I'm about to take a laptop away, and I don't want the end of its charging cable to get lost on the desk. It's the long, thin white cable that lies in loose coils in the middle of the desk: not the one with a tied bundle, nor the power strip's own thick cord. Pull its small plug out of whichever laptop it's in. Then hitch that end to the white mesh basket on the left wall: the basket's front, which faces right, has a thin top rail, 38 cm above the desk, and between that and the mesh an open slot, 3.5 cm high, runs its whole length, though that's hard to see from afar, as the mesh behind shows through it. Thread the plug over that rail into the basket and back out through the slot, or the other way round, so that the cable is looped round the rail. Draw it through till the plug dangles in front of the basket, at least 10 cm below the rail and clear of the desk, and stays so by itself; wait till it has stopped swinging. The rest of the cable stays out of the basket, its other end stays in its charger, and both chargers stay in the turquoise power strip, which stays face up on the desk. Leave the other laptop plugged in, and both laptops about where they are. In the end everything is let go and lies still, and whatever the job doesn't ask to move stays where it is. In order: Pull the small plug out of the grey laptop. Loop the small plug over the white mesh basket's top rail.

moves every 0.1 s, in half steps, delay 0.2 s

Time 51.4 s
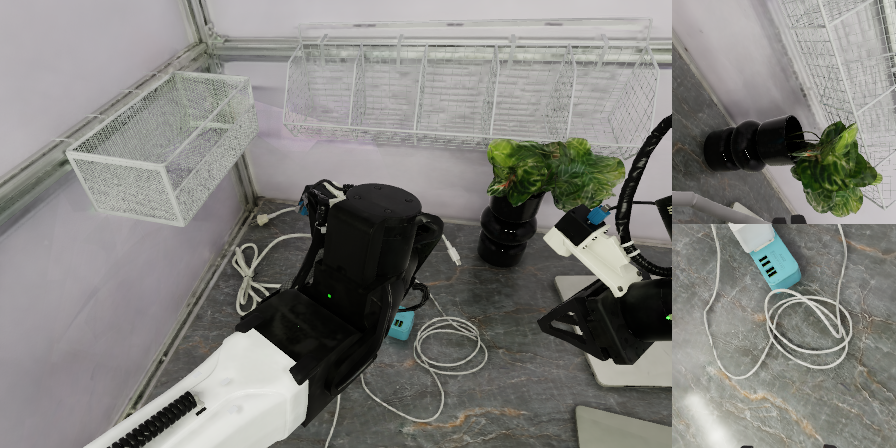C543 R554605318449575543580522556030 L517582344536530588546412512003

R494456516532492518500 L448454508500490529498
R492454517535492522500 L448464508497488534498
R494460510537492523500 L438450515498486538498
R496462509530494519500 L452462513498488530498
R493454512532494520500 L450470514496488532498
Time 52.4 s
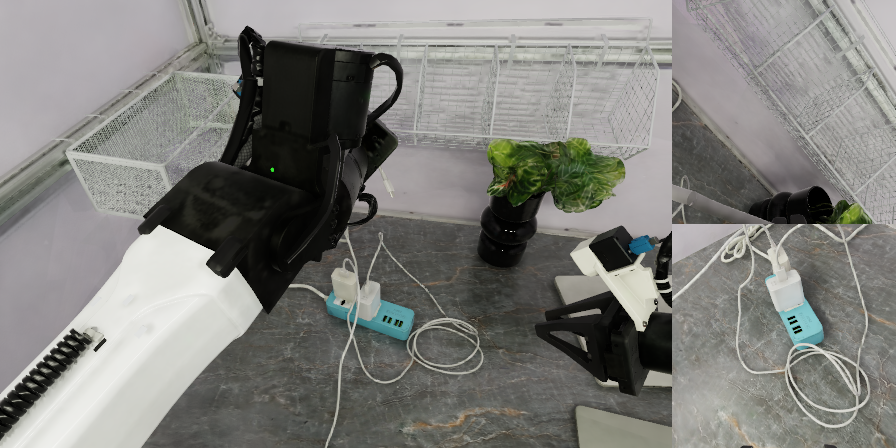C543 R552604316432549555570521569030 L499557352514534593568429516003

R494444510541494528500 L424472525494486541498
R494440508543492528500 L422478527494488541498
R495440505543492528500 L423478529494488539498
R497442505543494528500 L421480530496488538498
R497444505543494528500 L421482531495488536498
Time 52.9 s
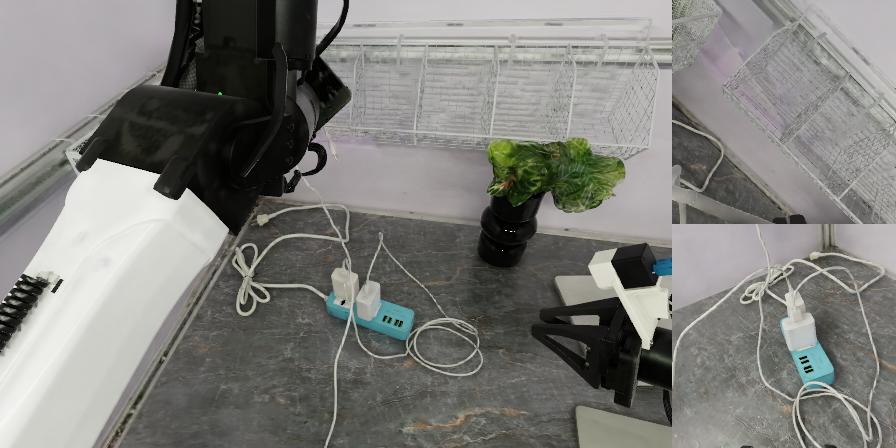C543 R550602316424529558564518575030 L485547358499534594580443521003

R497450505540494526500 L418484533497488536498
R498460507538494525500 L416484535497490536498
R499466504536494526500 L419486536497490536498
R501468502533494524500 L425486537498492532498
R505468503528496519500 L449490526499496525498
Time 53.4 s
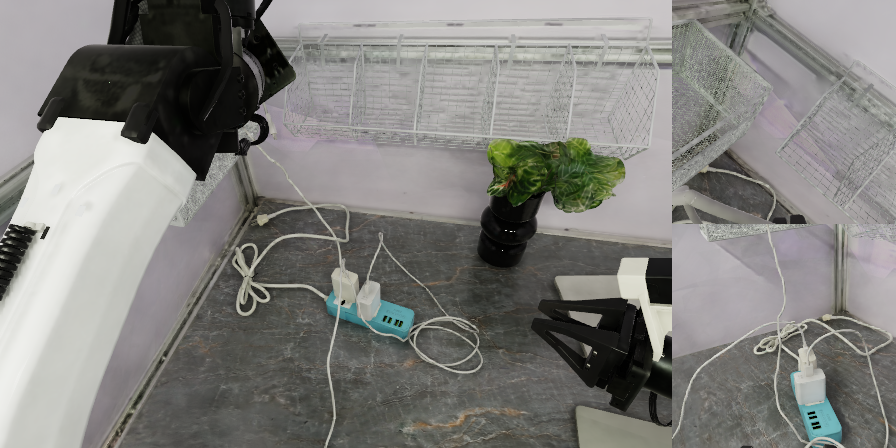C543 R548597315419505558558511581030 L469542366484533593587460529003

R507468502526498518500 L458492522497498521498
R507472502523500515500 L466488520501498518498
R507482502518500514500 L466484520502498516498
R505488503514500513500 L468488519502498514499
R505492505511500511500 L476486517503498512499
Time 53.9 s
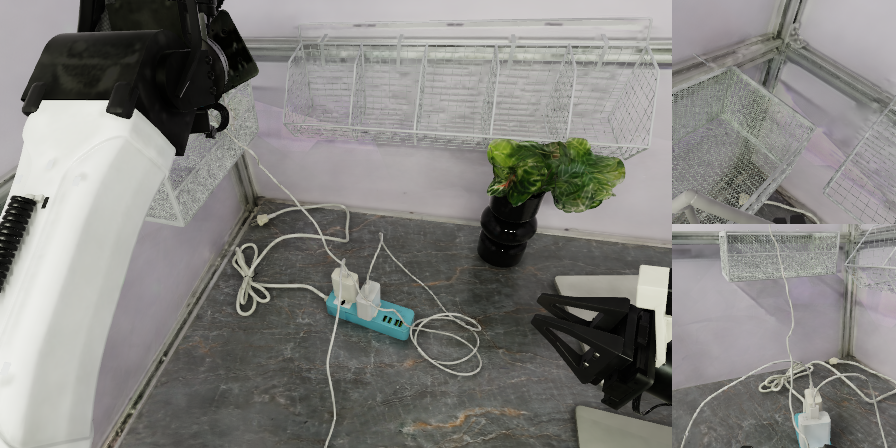C543 R547593314417488554554505584030 L458541371476531592590473533003

R505494505509500510500 L479486516503500510499
R505496505508502508500 L483486513505500509499
R505498505506502507500 L483486513505498509499
R506500507506502507500 L483488513504498507499
R508504508504502507500 L483488515504498507499
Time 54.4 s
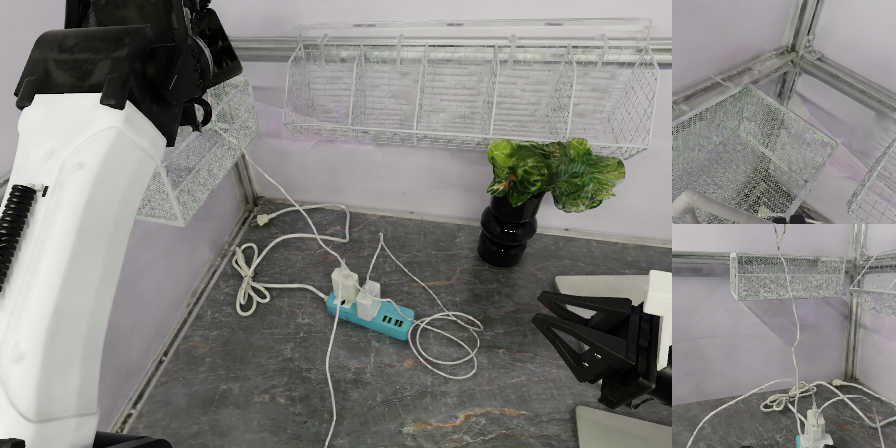C543 R547591313416480551552501585030 L453540373472530591591479535003

R506506509 L485488512503498505499
R506506509 L491488506
R506504507 L495488503
R506506509 L497490503
R506508509 L497492503
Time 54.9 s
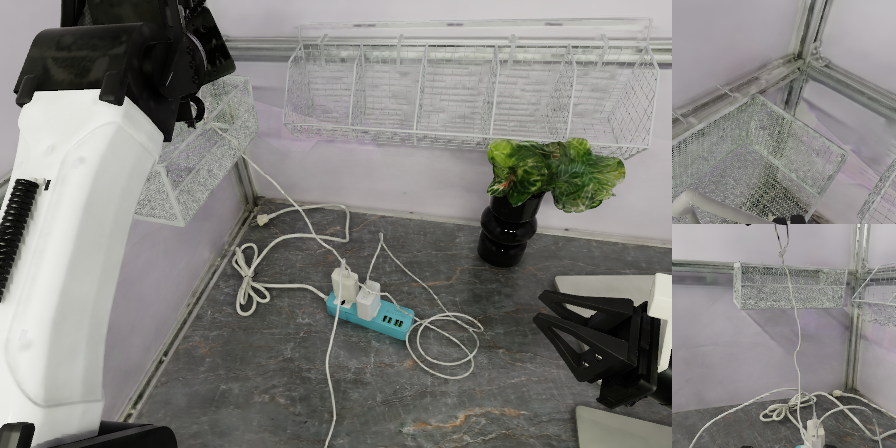C543 R547591313417477550551500586030 L451540375471529591592481535003

R506506509 L497492503
R506502507 L497494503
R505500505 L499494502
R503500503 L501496502
R503500503
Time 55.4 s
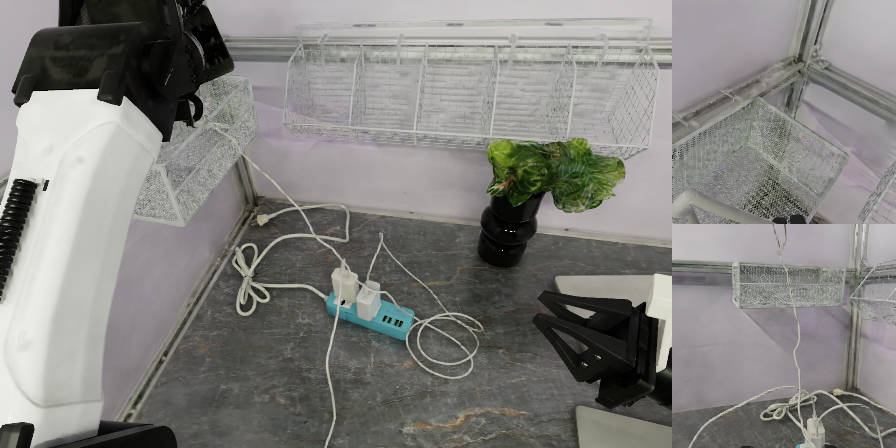C543 R547592314417477550551501586030 L450539375471528591592482535003

hold
hold
hold
hold
hold
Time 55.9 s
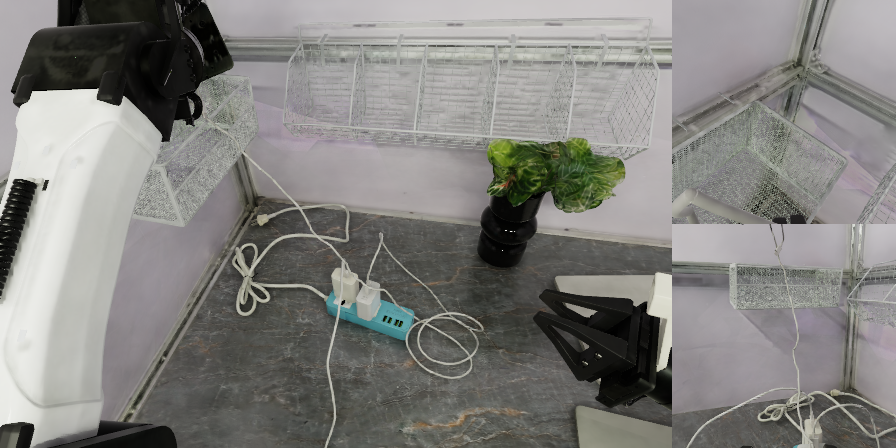C543 R548592314417476551552501585030 L450538375470527592592481535003

L476504519505498486499
L454508537507498473499
L454508537507498473499
L452516538507498465499
L460518538510500460499
L470530527505498457499
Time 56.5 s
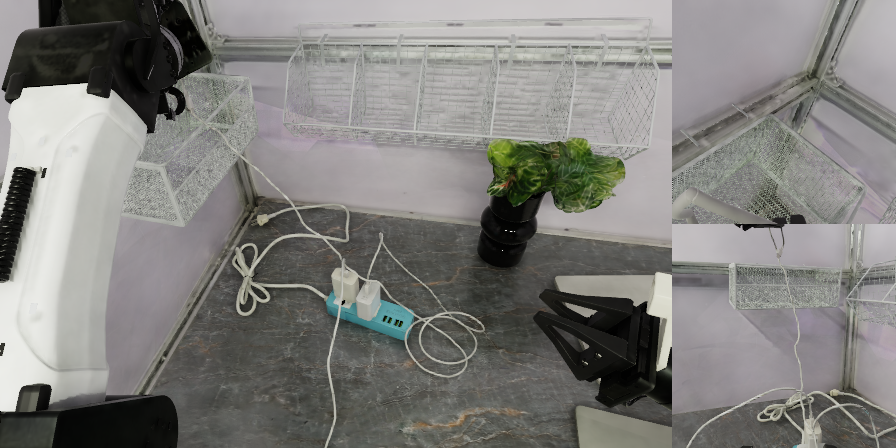C543 R548592314417476551552501585030 L442540381470528591588472538003

L476548517497494457499
L493556506491494459499
L502562501487494458499
L509562495484494463499
L514558492483492467499
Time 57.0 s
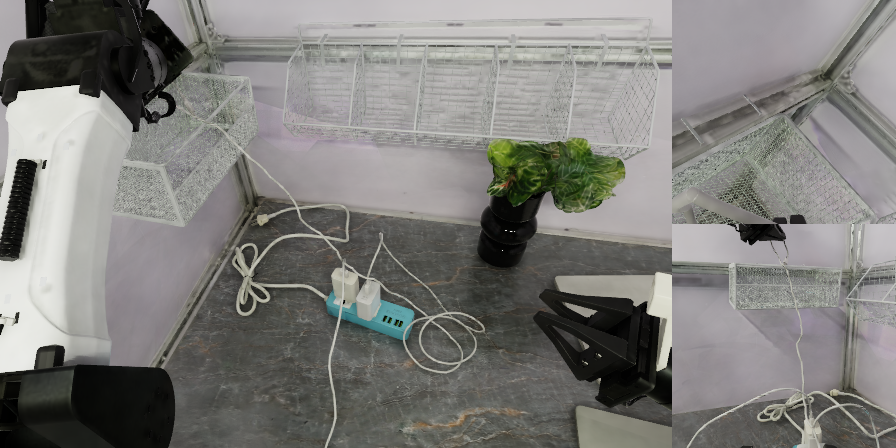C543 R548592314417476551552501585030 L436545385473533591579454540003

L524554487483494476499
L529548486482494480499
L535546484480498489499
L539546483478500494499
L537544484479500497499
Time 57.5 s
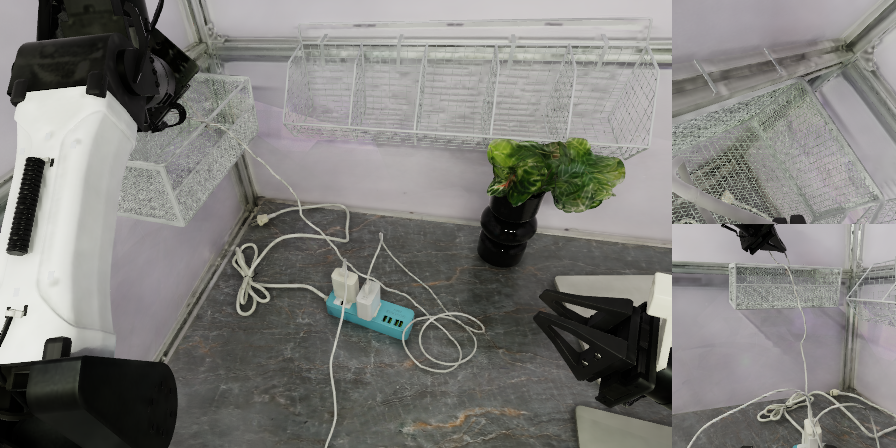C543 R548592314417476551552501585030 L438553384476542587570445546003

L529540486479500499499
L523538486482498501499
L515532488484498500499
L515530488485498500499
L515530488486498502499
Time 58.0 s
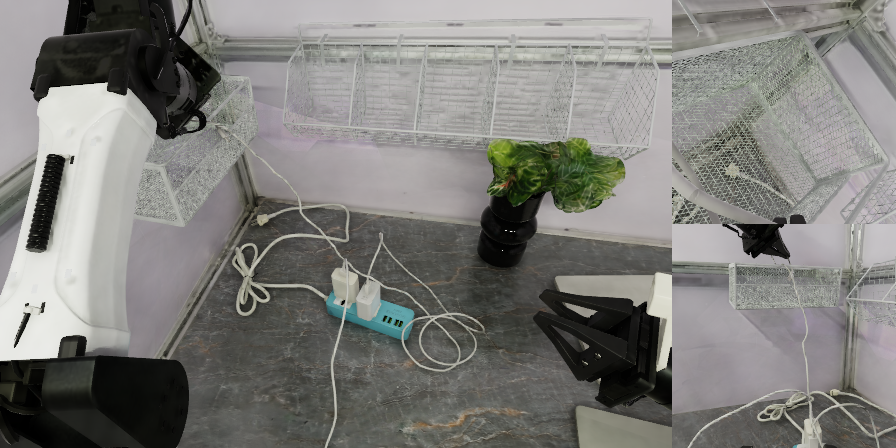C543 R548592314417476551552501585030 L444557383478549584571448548003

L520530488486498502499
L522532488484500502499
L518530489486500502499
L512526491487498499499
L508522490490498501499
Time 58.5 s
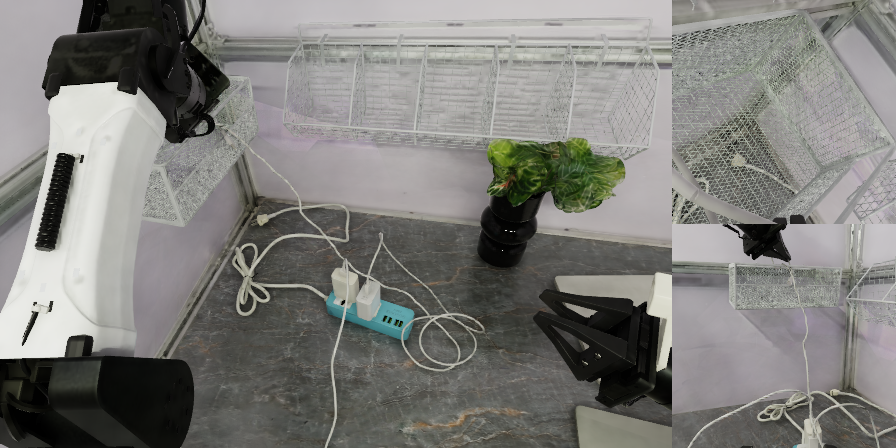C543 R548592314417476551552501585030 L446559382478552583571451550002

L506520490490498501499
L506520492492498500499
L506520492492498500499
L506516492492498500499
L504516493494498500499
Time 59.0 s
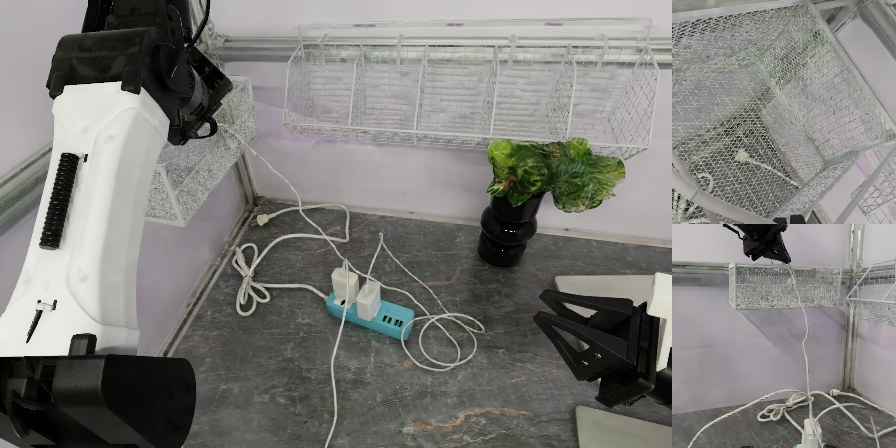C543 R548592314417476551552501585030 L447560382478554581572452551002

L503512497
L500506500
hold
hold
hold
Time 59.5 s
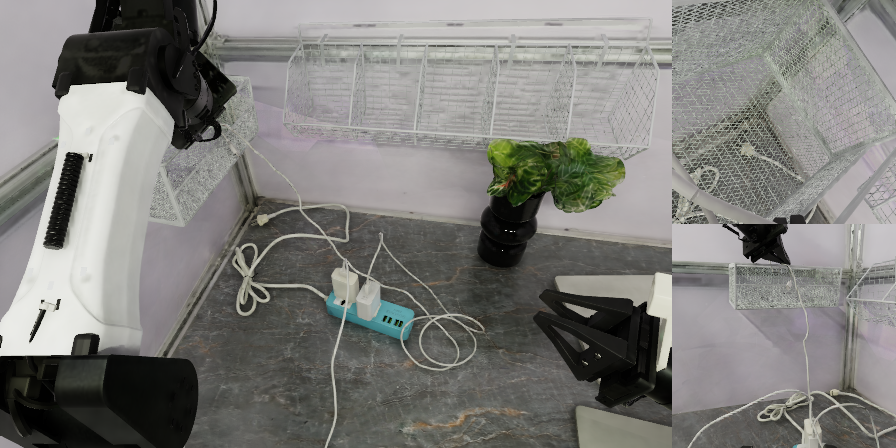C543 R548592314417476551552501585030 L447561381477556580571454553002

hold
hold
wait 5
L500502500498502499515
L502502499498502499515
L501502498498502499511
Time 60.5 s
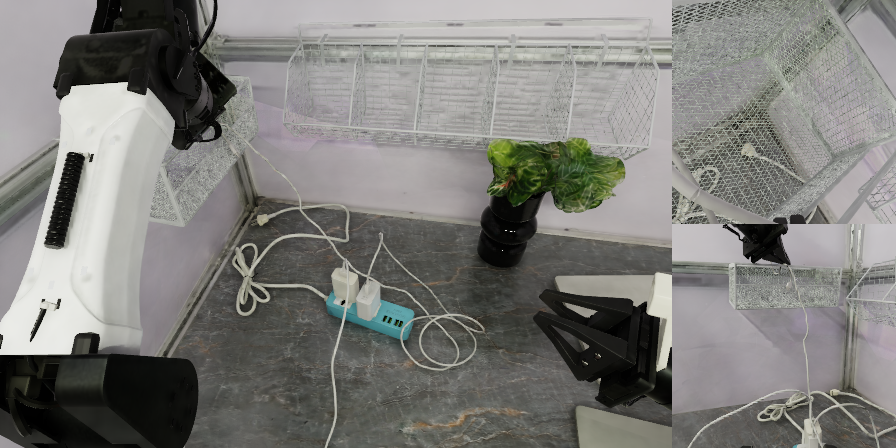C543 R548592314417476551552501585030 L447561381477555580571454553004

hold
hold
hold
L503482487509500504500
L507464473520500507500
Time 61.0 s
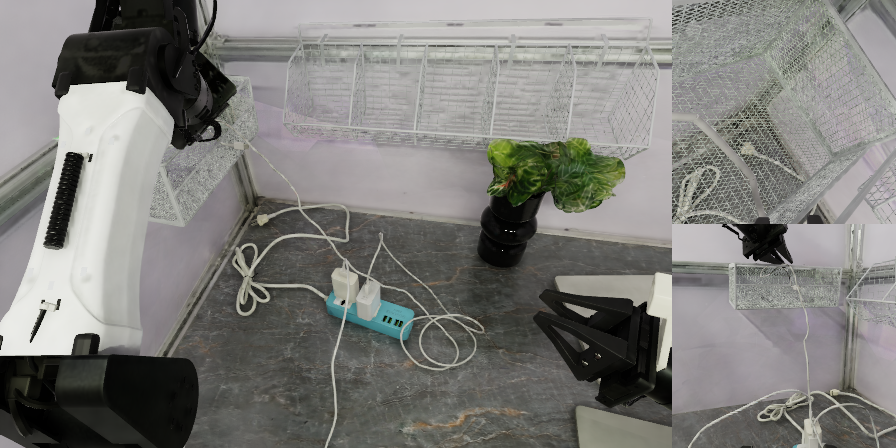C543 R548592314417476551552501585030 L447561381477556580571454553016

L517456464523496515500
L528448457521494523500
L539452467516488535500
L542454472514482544500
L545460473511476549506
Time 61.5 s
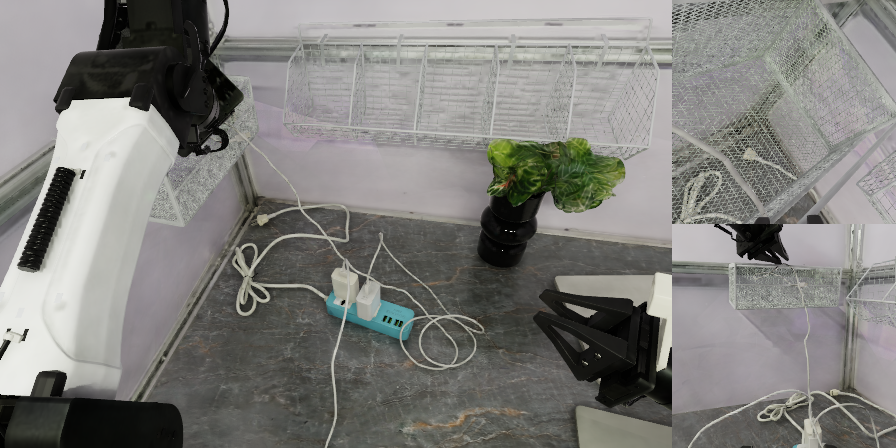C543 R548592314417476551552501585030 L451560376472550582573456552016

L528458472512470553506
L509474473518462551500
L503498474520456551500
L500518475523456546500
L497504474531458537500
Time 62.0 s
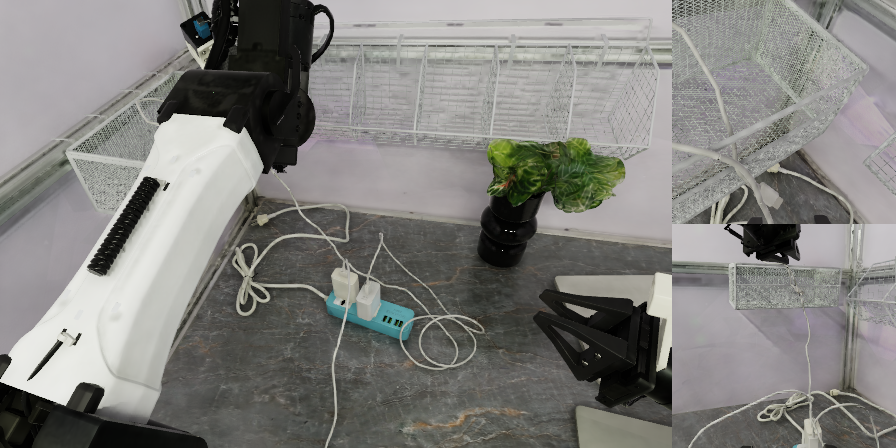C543 R548592314417476551552501585030 L465563373454541579580480557021

L491482473537462529500
L483452476538470517500
L483448476536474511500
L486454477533476508500
L491468475527480509500
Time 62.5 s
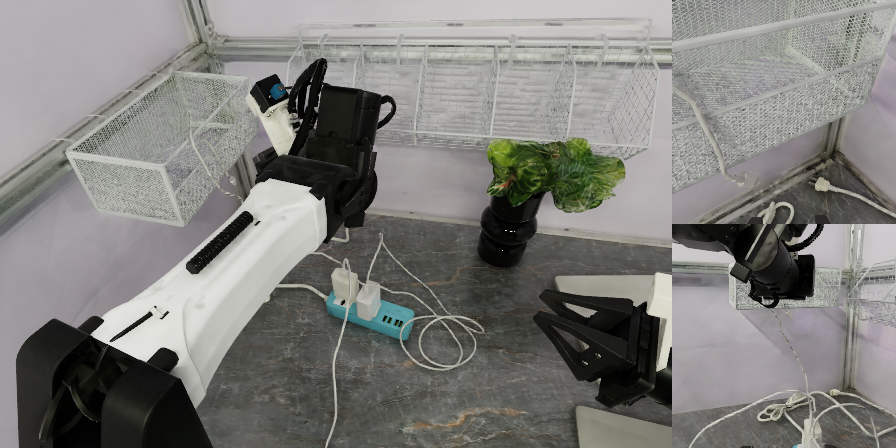C543 R548592314417476551552501585030 L468576372435525572574498568021

L496472476523482508500
L494472479522484506500
L492474479520484505500
L493480481518486504500
L495486483516486504500
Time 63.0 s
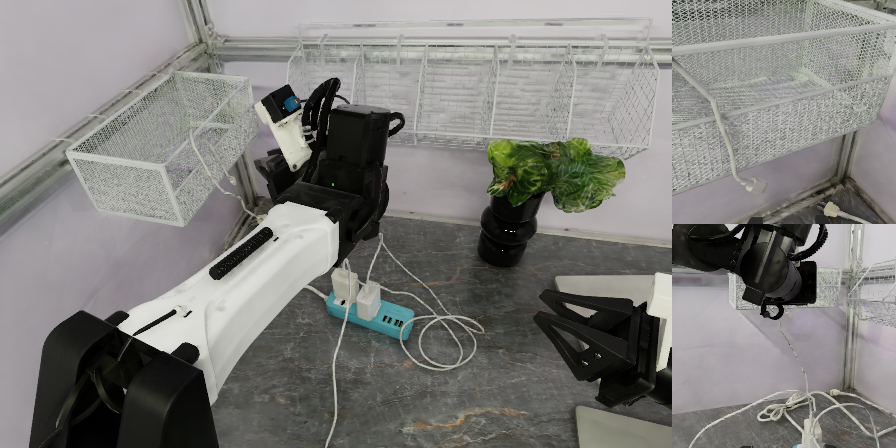C543 R548592314417476551552501585030 L469577371428515568569498573021

L498488484516488504500
L498490486513490503500
L497488488510492499500
L495486491510492497500
L495486489508494498500
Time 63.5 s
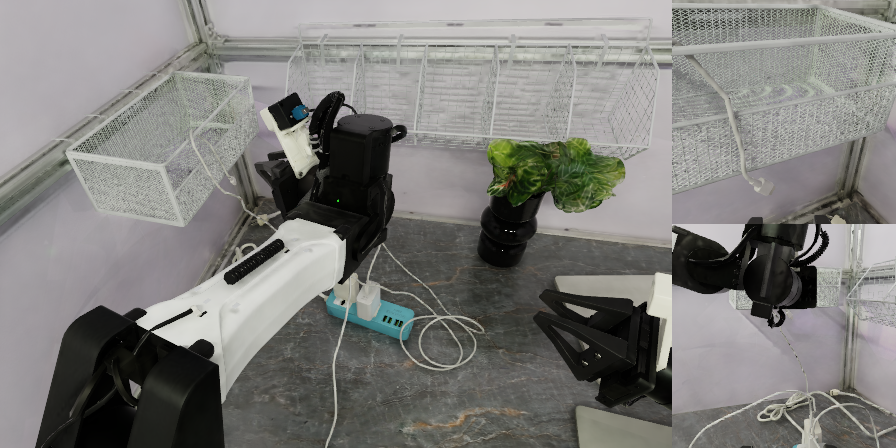C543 R548592314417476551552501585030 L469577370425509566566497575021

L495486491508494498500
L495486491508494498500
L496488493508496498500
L498492494506498498500
L499496496
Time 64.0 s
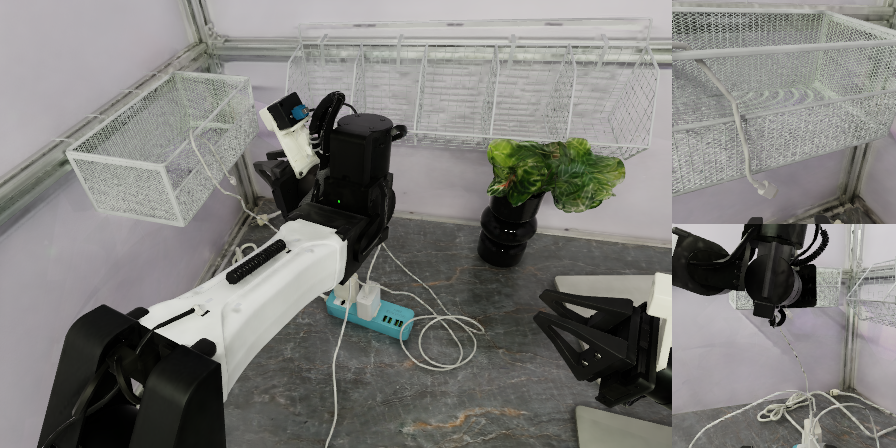C543 R548592314417476551552501585030 L469576369424508565564496576021

L499500496
hold
hold
L499496498
L499494498
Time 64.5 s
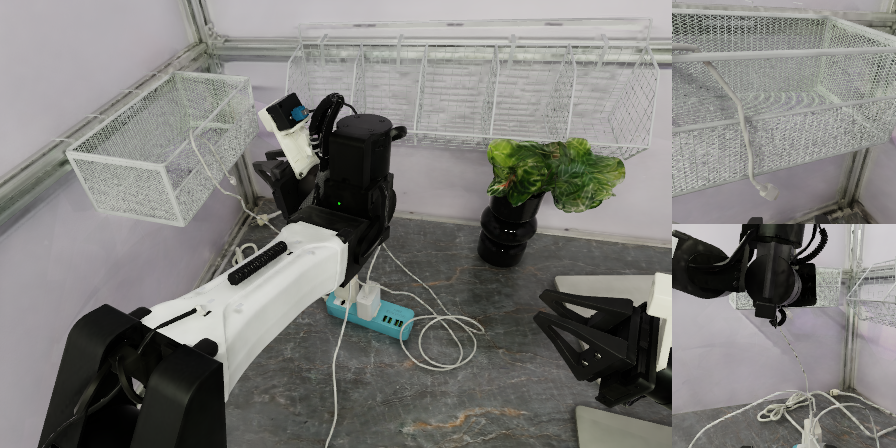C543 R548592314417476551552501585030 L469576369423507564564494577021

L499494498
L499494498
L499496498
L499496498
L471504506499486498505
L445510513499476496505
L442510516500474494500
L435520522498472494500
L444534521495474497500
L452540521492478500500
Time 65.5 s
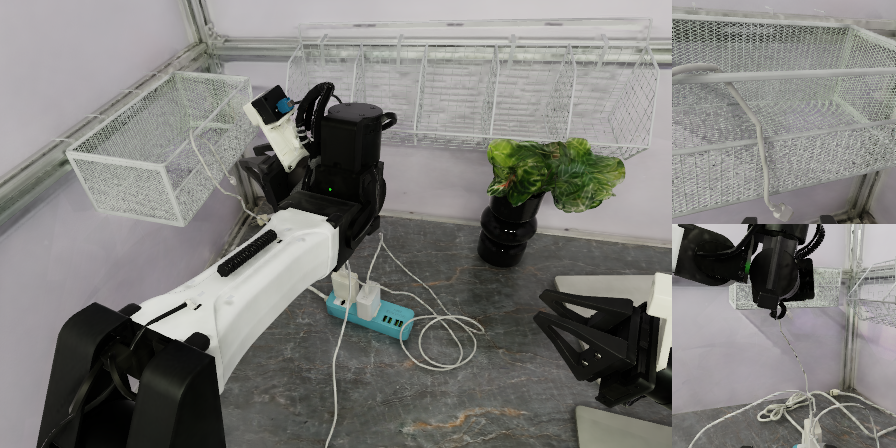C543 R548592314417476551552501585030 L463574370419508558558491581026

L467536515494484500500
L469528515496490501500
L471518516498492501500
L470516518498494501500
L476518517
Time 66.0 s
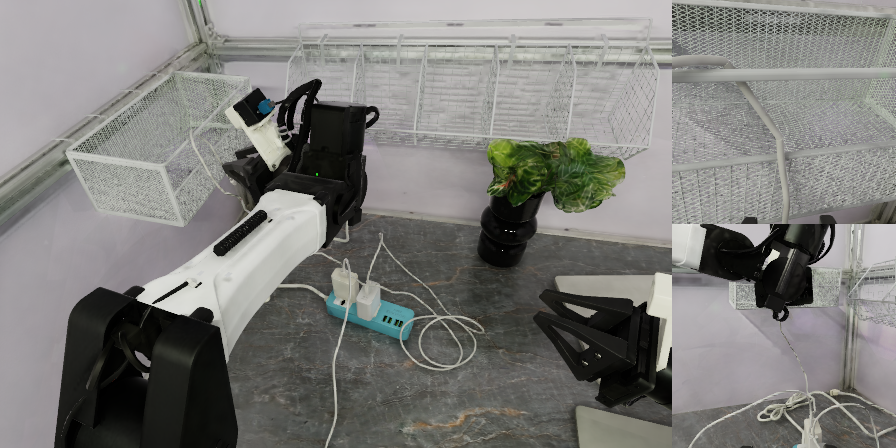C543 R548592314417476551552501585030 L457577372415510551550492586026

L480520520
L481520522
L480522524
L476524525
L481526524
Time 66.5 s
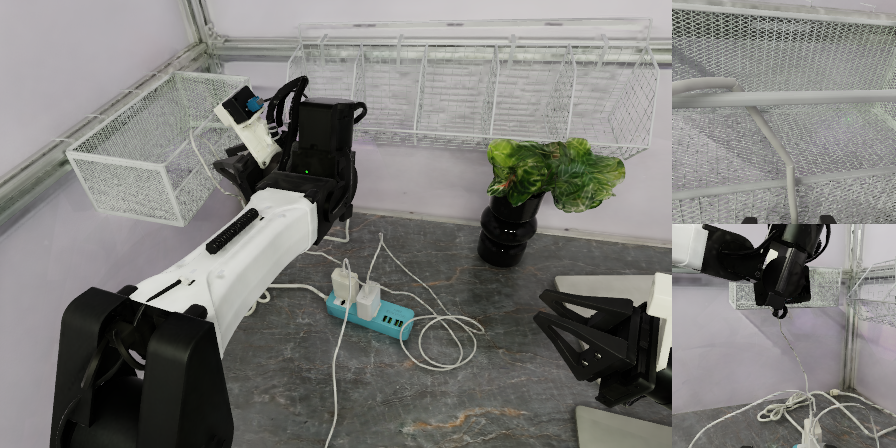C543 R548592314417476551552501585030 L453577373414510550549491587026

L487528522496498501474
L491530519494498502474
L490530517494498502491
L490528517
L490526515
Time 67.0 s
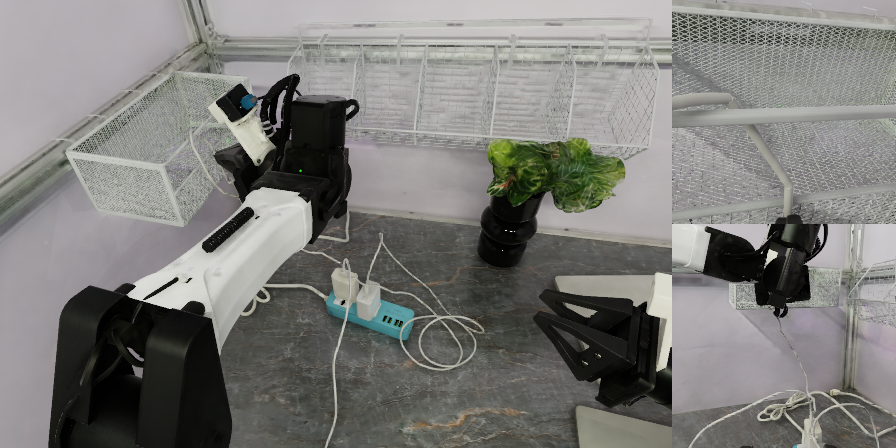C543 R548592314417476551552501585030 L452576374414510550549491587000

L492524515
L492516510
L491510506
L490502503
L492500502
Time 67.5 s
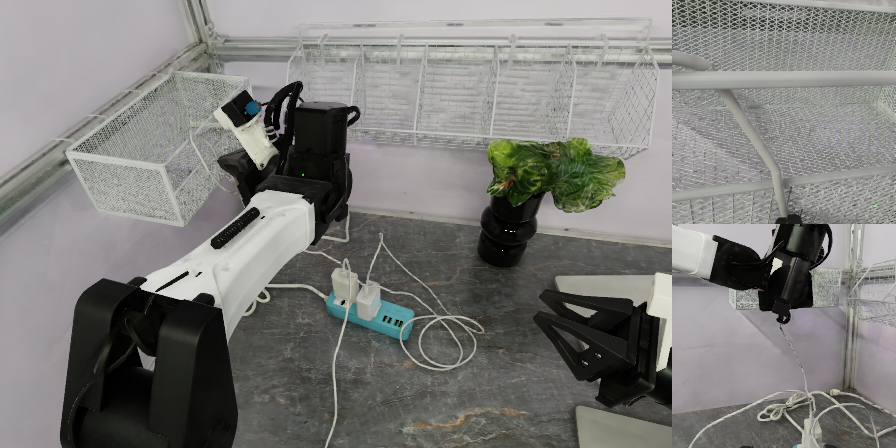C543 R548592314417476551552501585030 L452580375413510549549493587000

L492500502
L492498502
L492498500
L492498500
L494498500
L494498500
L494498500
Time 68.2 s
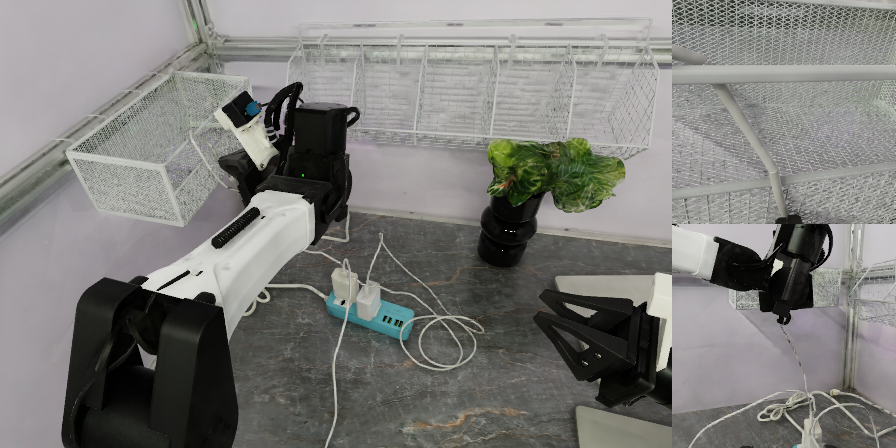C543 R548592314417476551552501585030 L452580376414511549549493587000

L494498500
L494498500
L494498500
L494498500
L494498500
